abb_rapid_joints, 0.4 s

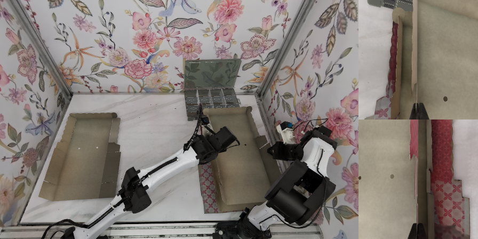R joints -49 89 67 -61 -34 -40, 260 -462 151, 50 29 -82, -3 -93 -36, 2. L joints -65 154 157 -57 -25 -64, 329 -236 142, 62 -30 -73, -2 -93 37, 2. Camera -108 -28 900, 60 -8 -79, -11 -99 2
T_ROB_R: MoveAbsJ [-48.9,88.6,66.8,-61.0,-33.6,-39.8], vmax, fine, tool0;
T_ROB_R: g_MoveTo 1.8;
T_ROB_L: MoveAbsJ [-65.3,154.0,157.2,-57.3,-24.9,-63.6], vmax, fine, tool0;
T_ROB_L: g_MoveTo 1.8;

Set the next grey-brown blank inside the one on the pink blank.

T_ROB_R: MoveAbsJ [-49.1,88.7,66.2,-61.2,-35.2,-39.8], vmax, fine, tool0;
T_ROB_R: g_MoveTo 0.0;
T_ROB_L: MoveAbsJ [-65.3,151.3,151.6,-55.1,-25.1,-63.6], vmax, fine, tool0;
T_ROB_L: g_MoveTo 0.0;
